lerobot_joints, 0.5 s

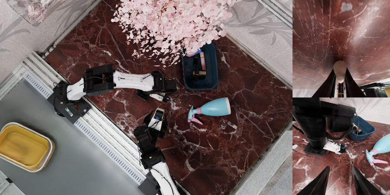R joints 69 66 30 -7 37 28, 205 -65 128, 78 32 -54, 39 -92 1, 56. L joints -44 124 89 -69 -7 29, 261 79 15, -8 26 -96, -96 -28 1, 19. Camera 83 -92 1336, 12 10 -99, 67 -74 1
{"right_j1.pos": 68.6, "right_j2.pos": 65.8, "right_j3.pos": 30.0, "right_j4.pos": -6.6, "right_j5.pos": 37.1, "right_j6.pos": 28.1, "right_grip.pos": 61, "left_j1.pos": -44.1, "left_j2.pos": 123.7, "left_j3.pos": 88.9, "left_j4.pos": -68.7, "left_j5.pos": -6.9, "left_j6.pos": 28.9, "left_grip.pos": 21}

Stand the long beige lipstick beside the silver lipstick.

{"right_j1.pos": 68.6, "right_j2.pos": 65.8, "right_j3.pos": 30.0, "right_j4.pos": -6.6, "right_j5.pos": 37.1, "right_j6.pos": 28.1, "right_grip.pos": 60, "left_j1.pos": -41.2, "left_j2.pos": 106.9, "left_j3.pos": 76.8, "left_j4.pos": -55.8, "left_j5.pos": 1.9, "left_j6.pos": 16.7, "left_grip.pos": 0}
